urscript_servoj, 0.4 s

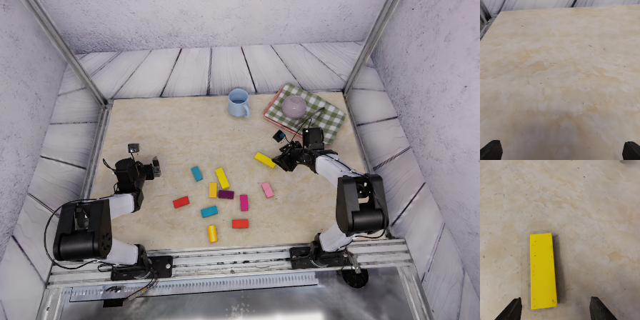R joints 4 93 49 -13 -31 -37, 372 -202 74, 47 53 -71, 75 -66 1, 53. L joints 3 88 24 35 -3 3, 384 325 72, 88 7 -47, 4 -100 -8, 90. Camera -116 -20 955, 48 -3 -88, -6 -100 0
servoj([0.0619, 1.6198, 0.8572, -0.2204, -0.5468, -0.6458]) # right
rq_move(105) # right
servoj([0.0519, 1.5434, 0.4276, 0.6175, -0.0457, 0.0534]) # left
rq_move(0) # left

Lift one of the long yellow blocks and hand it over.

servoj([0.0733, 1.6516, 0.8912, -0.2798, -0.5868, -0.7154]) # right
rq_move(106) # right
